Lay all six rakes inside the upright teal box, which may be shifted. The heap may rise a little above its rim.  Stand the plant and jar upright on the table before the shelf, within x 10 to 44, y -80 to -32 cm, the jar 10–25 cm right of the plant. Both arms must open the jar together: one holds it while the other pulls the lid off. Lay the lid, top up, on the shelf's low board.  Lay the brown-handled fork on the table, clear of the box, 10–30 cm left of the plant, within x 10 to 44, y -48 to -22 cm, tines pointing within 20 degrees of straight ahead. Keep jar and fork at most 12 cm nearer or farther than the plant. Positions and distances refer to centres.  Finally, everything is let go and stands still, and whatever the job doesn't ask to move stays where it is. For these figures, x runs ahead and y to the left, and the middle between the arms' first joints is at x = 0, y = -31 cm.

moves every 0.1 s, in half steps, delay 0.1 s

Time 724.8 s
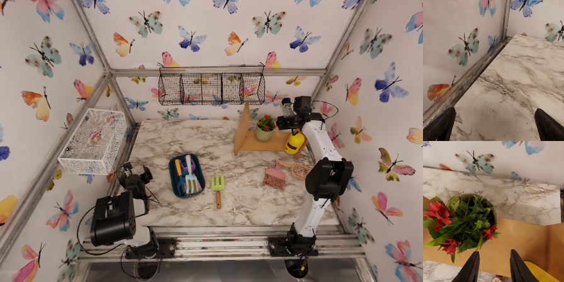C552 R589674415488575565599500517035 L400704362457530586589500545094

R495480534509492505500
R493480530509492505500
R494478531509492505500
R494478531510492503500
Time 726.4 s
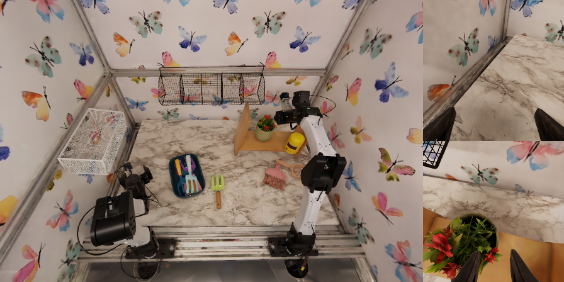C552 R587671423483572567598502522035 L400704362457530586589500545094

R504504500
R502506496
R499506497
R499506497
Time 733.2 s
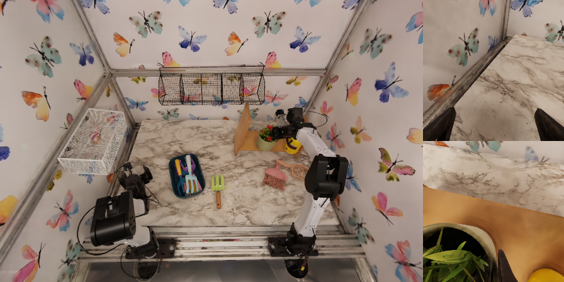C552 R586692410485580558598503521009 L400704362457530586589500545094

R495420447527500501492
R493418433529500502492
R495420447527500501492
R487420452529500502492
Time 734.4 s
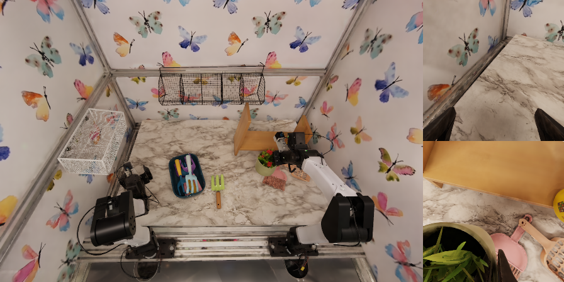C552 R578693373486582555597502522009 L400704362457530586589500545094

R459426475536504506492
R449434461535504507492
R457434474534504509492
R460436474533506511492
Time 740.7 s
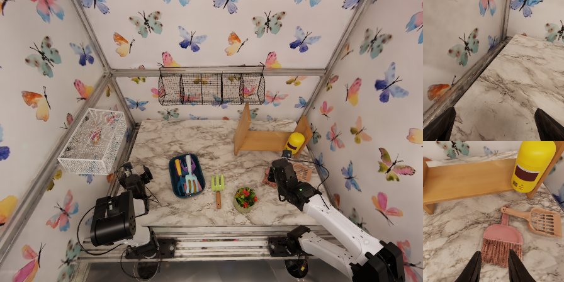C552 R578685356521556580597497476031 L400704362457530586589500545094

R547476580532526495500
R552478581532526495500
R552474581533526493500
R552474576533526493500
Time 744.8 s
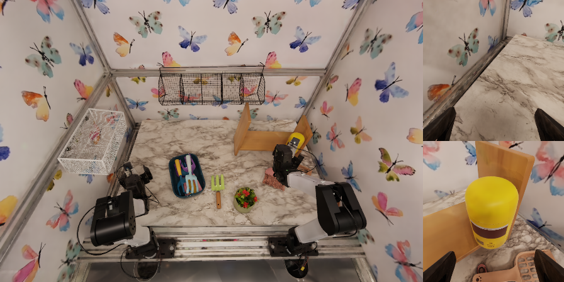C552 R603691384556532576581497441087 L400704362457530586589500545094

R518496542511496501500
R523500546509496500500
R527502551509496500500
R523498549509496500500
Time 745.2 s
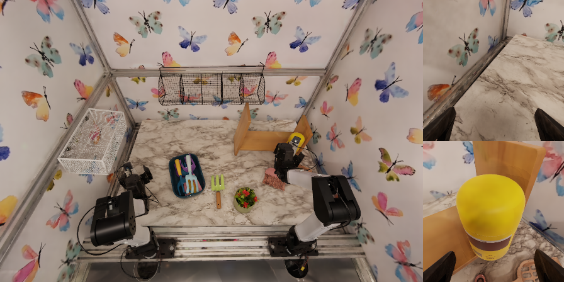C552 R608695390557533576581497441087 L400704362457530586589500545094

R519494545510496499500
R510488533510496499500
R508488527508496498500
R509488525507496499500
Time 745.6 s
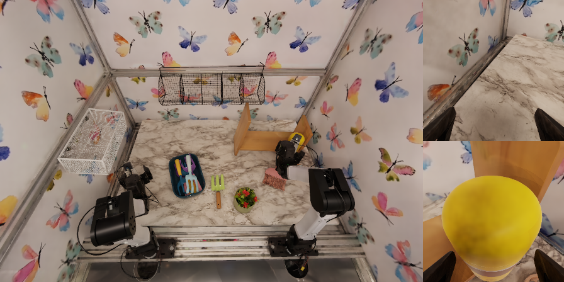C552 R610697394556532576581498441087 L400704362457530586589500545094

R511490526507496499500
R512492525507496499500
R508494523505496498500
R508492523505498498500
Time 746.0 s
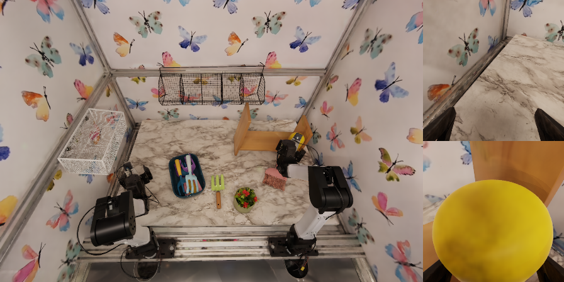C552 R612697396556532577581498442087 L400704362457530586589500545094

R508490523505498498500
R506488519507498499500
R504488514507498499500
R501488510505498498500
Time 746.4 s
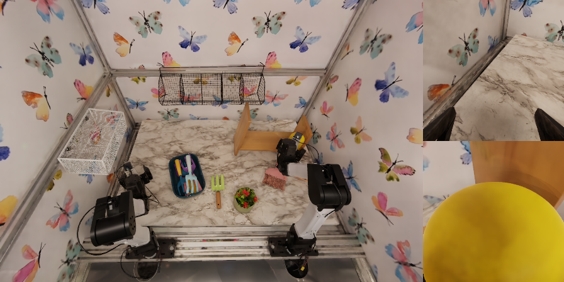C552 R613698398556532577581498442087 L400704362457530586589500545094

R500488509505498498500
R501488507505498498500
R501488507505498498500
R501488507
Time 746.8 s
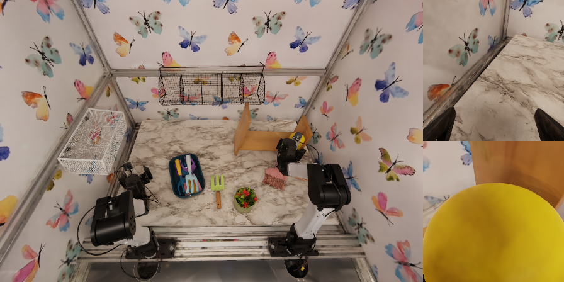C552 R613698399556531577581499442087 L400704362457530586589500545094

R502492505
R501496503
hold
hold
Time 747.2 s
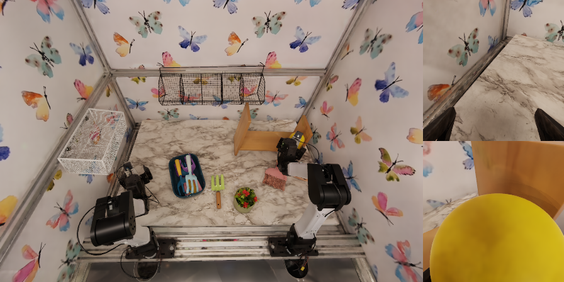C552 R613696400555529578582499442087 L400704362457530586589500545094

hold
hold
R500502500500500500460
R500502500500500500460
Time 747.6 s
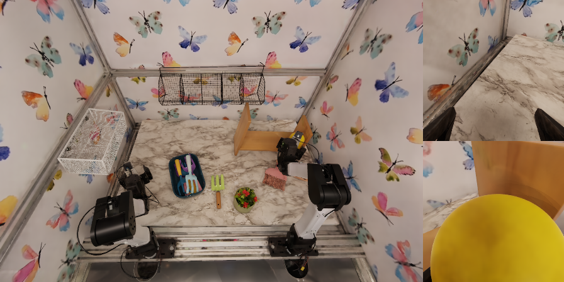C552 R613696400555529578582499442070 L400704362457530586589500545094

R498502499500500500460
R501502498500500500460
R499502497500500500460
R500478491 L517488507500508500500
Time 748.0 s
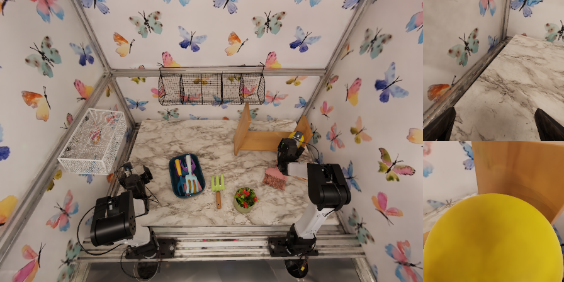C552 R613696400555529578582499442071 L400704362457530586589500545094

R500454484500498500490 L536478513500516500500
R498442474500488500490 L559462521500526500500
R496432466500478500490 L575454530500536500500
R497440464500474500490 L573460529498536499500
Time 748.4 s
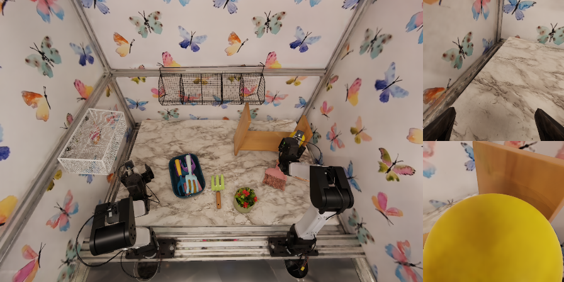C552 R613690398552529580584500446071 L406698364465527590593499537094

R491458463497468501490 L574468527494536499500
R485474465496462500490 L580472525491538500500
R482480465496460500490 L580470525493538501500
R481476464498458499490 L581464526495540502500
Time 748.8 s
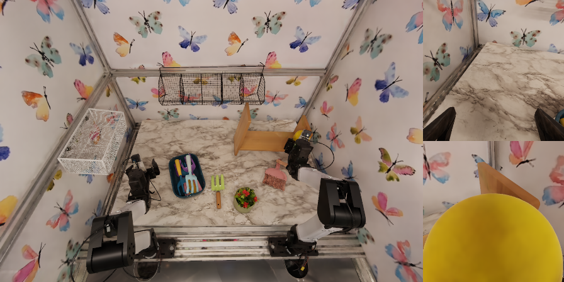C552 R614685393542529586590500456071 L416693368479527594597499523094

R475470466500456500490 L582462524495540502500
R473470467500456500490 L579464522495540502500
R464470466500452500490 L582460517495542502500
R457474463500450500490 L585460515495546502500
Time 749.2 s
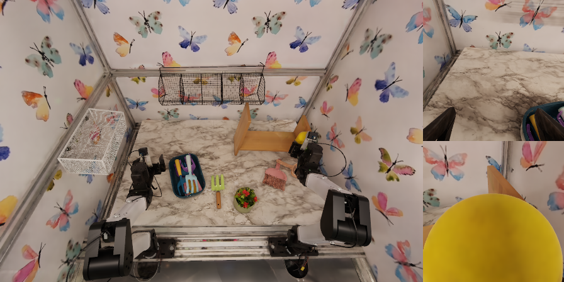C552 R614681388527529592596500472071 L427686373496528596600499505094

R456480467500456500490 L575466509496540503500
R447482464500452500490 L579464505497544501500
R437482461497448501490 L586462501499548502500
R444488465497456501490 L571466500499540502500
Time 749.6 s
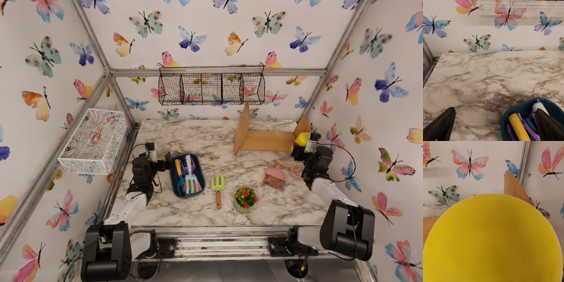C552 R611678384509529595600500491071 L438682375514529595599499486094

R431486464500454500490 L575462496502542501500
R416490461499448502490 L578462490499546502500
R401492455499446502490 L586458485501552503500
R392492455499444502490 L587456483502554501500
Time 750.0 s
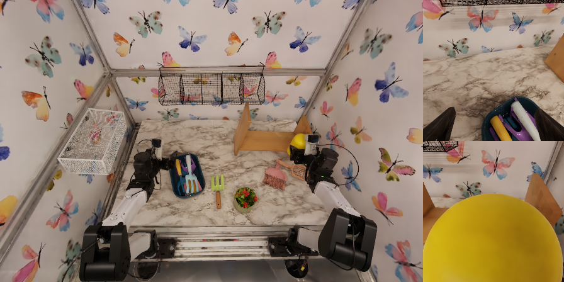C552 R602676380488529595599501512071 L448677376532530590594499467094

R409496462500454500490 L571470482502546501500
R405500462497454501490 L570476477500546500500
R401502460497454501490 L571478475499548502500
R409500462499460502490 L562478479499542502500
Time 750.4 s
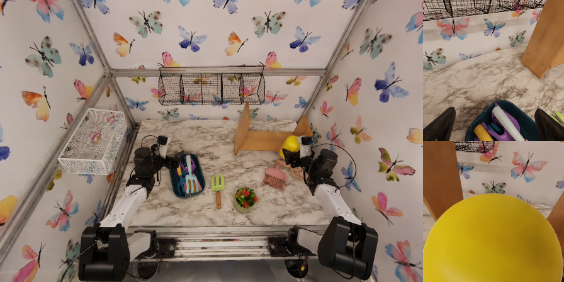C552 R588675375466529589594500535071 L459671374551528581584500446094

R407498461499458502490 L565476476499544502500
R405498457499456502490 L566478470498546499500
R416498461499460502490 L560484473498542499500
R413494459499458502490 L560482469498544499500
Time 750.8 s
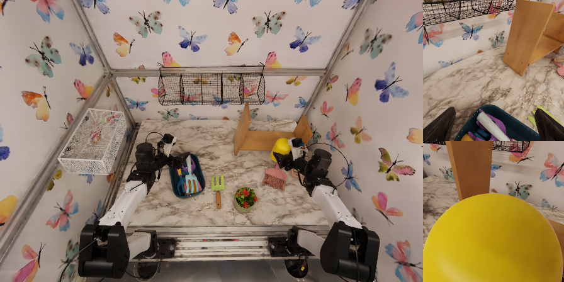C552 R577675372452530582586501550071 L466668372564528572575500433094

R409490457499456502490 L562482466500548500500
R417488459501460503490 L557480467500542500500
R415482460502458501490 L560480465500544500500
R412478461504456502490 L561480463500548500500
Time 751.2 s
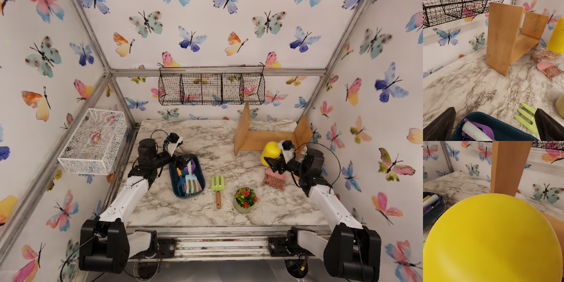C552 R565676367437531571575502566071 L474666369576528559561500421094

R421476466504460502490 L554482468498542499500
R419480465504458502490 L556482464498544499500
R417486464501458503490 L559482459498546499500
R423488465499462502490 L552482462498542499500
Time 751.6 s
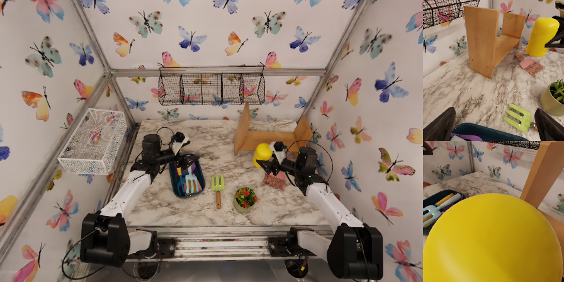C552 R552675362423530557560501580071 L483663365586529542543501410094

R421486461499460502490 L553482461498544499500
R418484462501458503490 L554482459498546499500
R426484464501462503490 L551484462496542498500
R425486462499460502490 L550484459496544498500
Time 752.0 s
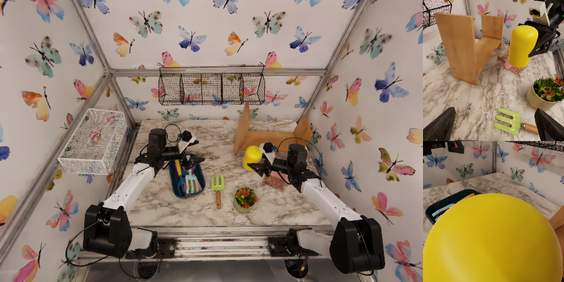C552 R539674358414530541543501590071 L491660362592529525526502403094

R430486462499462502490 L546486457496542498500
R429484463499462502490 L545484459496542498500
R451488469498472504490 L531490464495532497500
R462488470498474504490 L525492466495528497500
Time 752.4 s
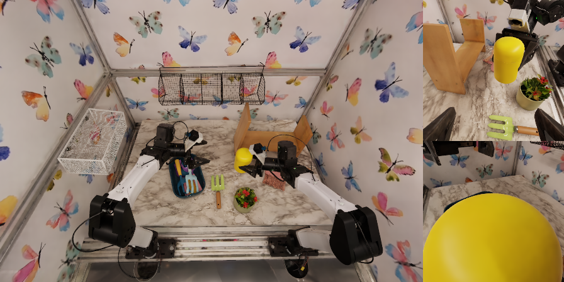C552 R530674355409530527529500596071 L498658359595529510510503401094

R465488472498476504490 L523492470495524497500
R461486472498476504490 L525490470495524497500
R463486471498478504490 L524488472495524497500
R470488472498482504490 L519490474493520496500
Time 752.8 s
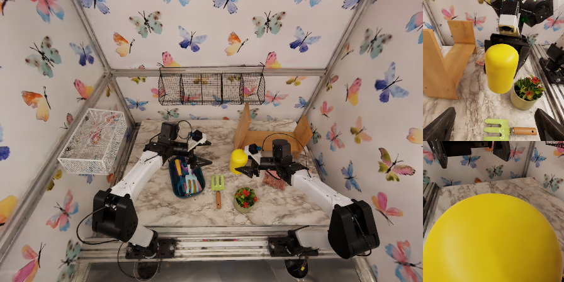C552 R526674353407530521522500598071 L501657357595530503503503400094

R474488477498482504490 L516492475493520496500
R476488478498484504490 L516492475493518496500
R475486479498484504490 L517490477493518496500
R477486476496484503490 L517490477494518494500
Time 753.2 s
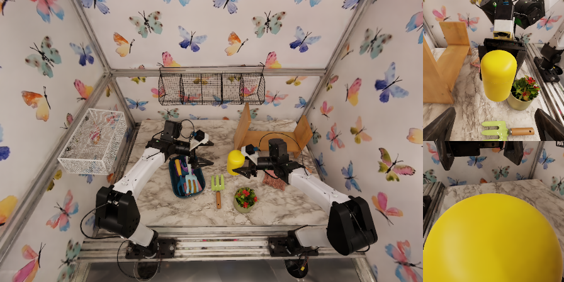C552 R523674352406530516517500599071 L503657356595530498497502400094

R482486479496486503490 L511492479494514494500
R488488480496488503490 L508494481494512494500
R492490482496490503490 L505494482493510496500
R492490482496492503490 L506494485493508496500
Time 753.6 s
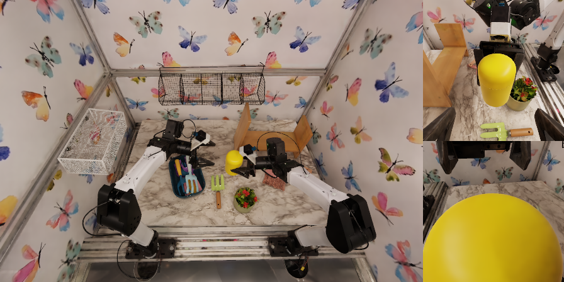C552 R521673352405530513514500599071 L504656355595530495494503400094

R492490482496492503490 L506492485493508496500
R492488482496492503490 L505494487496506495500
R494490485496494503490 L503494490496506498500
R497490489 L502498496
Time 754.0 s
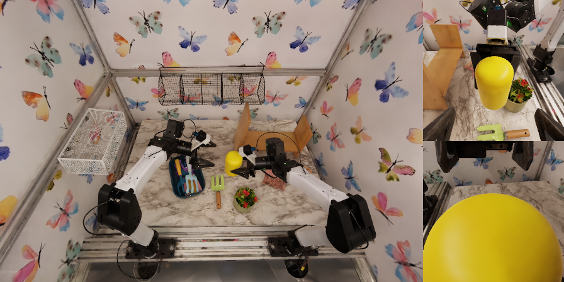C552 R520673350405530511512501599071 L504656353596528491491501400094

R499494493
R500496496
R499494497
R501494498
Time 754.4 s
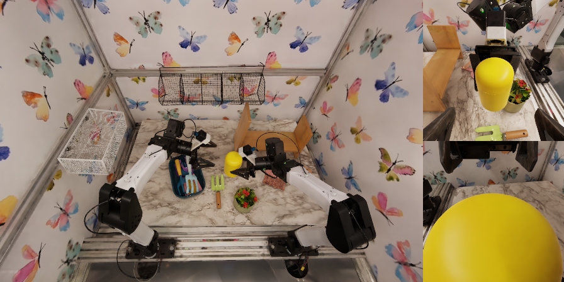C552 R520673349405529509510503599071 L505656353595528490489500401094

R500494500
R502496501
hold
hold
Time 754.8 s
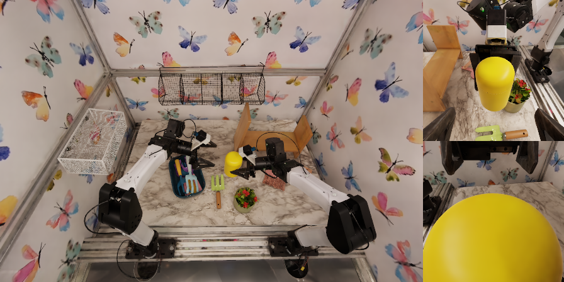C552 R520672349405529509510502599071 L505656353595528490489500401094

hold
L523504496
L545508493
L564512492
L567516498499492502500
L544508511502488501500
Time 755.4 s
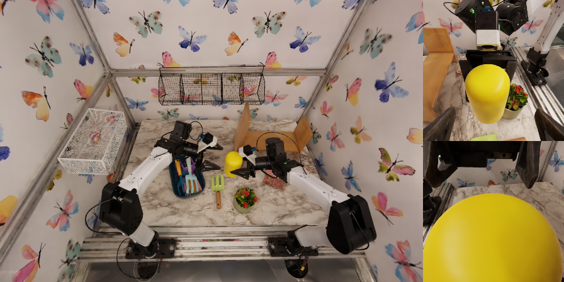C552 R520672349405529509510502599071 L514657349595527485484499401094

L539506517502486501500
L535504519502488501500
L537508516502488501500
L528512515501490503500
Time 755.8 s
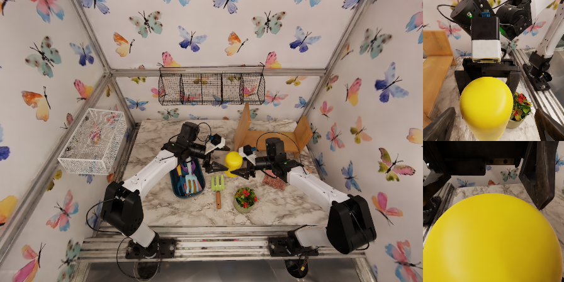C552 R520672349405529509510502599071 L519656348595527486485500401094

L523514517501490503500
L518512517501490503500
L521512516501490503500
L520510513501490503500
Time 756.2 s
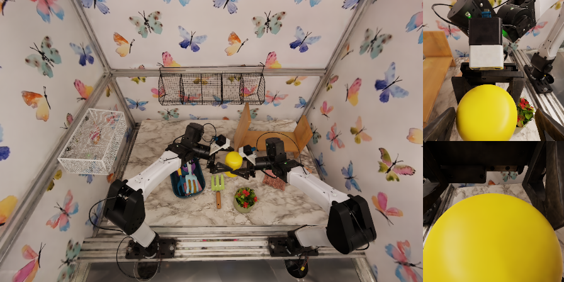C552 R520672349405529509510502599071 L524657348595527486486500401094

L519508515501490503500
L519508515499490502500
L517508514499492502500
L513504514502492501500
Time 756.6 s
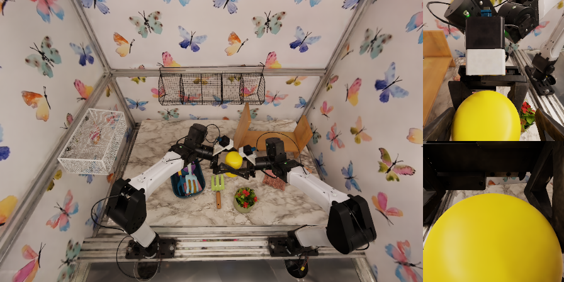C552 R520672349405529509510502599071 L526658348595527487486500401094

L508502515502492501500
L504500514502492501500
L503500515502492501500
L503500515502492501500
L503500515502492501500
